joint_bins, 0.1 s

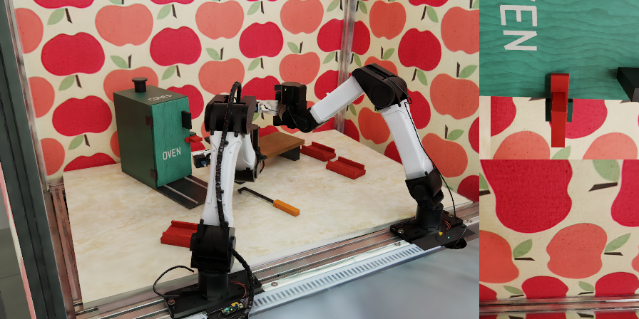R joints 25 119 77 43 46 -90, 559 -178 222, 93 -37 0, 0 0 100, 91. L joints -37 122 58 64 -56 -92, 475 120 139, 94 33 -1, 0 4 100, 39. Camera -699 577 632, 83 -40 -40, -43 -90 0

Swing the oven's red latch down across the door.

done
